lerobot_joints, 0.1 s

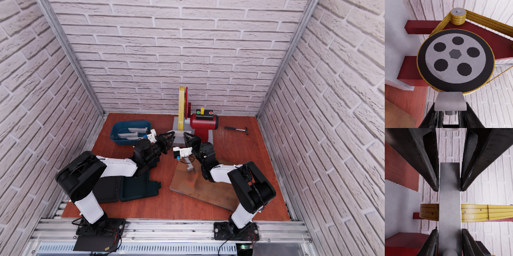R joints 31 94 36 56 -4 -89, 394 -59 199, 82 57 -4, 4 1 100, 27. L joints -36 100 43 55 2 -90, 394 12 198, 79 -61 -4, 4 -1 100, 27. Camera -132 -80 887, 65 -1 -76, 2 -100 3
{"right_j1.pos": 30.7, "right_j2.pos": 93.9, "right_j3.pos": 36.4, "right_j4.pos": 56.0, "right_j5.pos": -3.8, "right_j6.pos": -89.4, "right_grip.pos": 30, "left_j1.pos": -35.7, "left_j2.pos": 100.0, "left_j3.pos": 42.9, "left_j4.pos": 55.1, "left_j5.pos": 1.9, "left_j6.pos": -90.1, "left_grip.pos": 31}

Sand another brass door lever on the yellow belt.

{"right_j1.pos": 29.4, "right_j2.pos": 91.4, "right_j3.pos": 36.3, "right_j4.pos": 56.1, "right_j5.pos": -5.1, "right_j6.pos": -89.9, "right_grip.pos": 0, "left_j1.pos": -36.5, "left_j2.pos": 99.5, "left_j3.pos": 45.1, "left_j4.pos": 54.6, "left_j5.pos": 0.7, "left_j6.pos": -88.9, "left_grip.pos": 28}
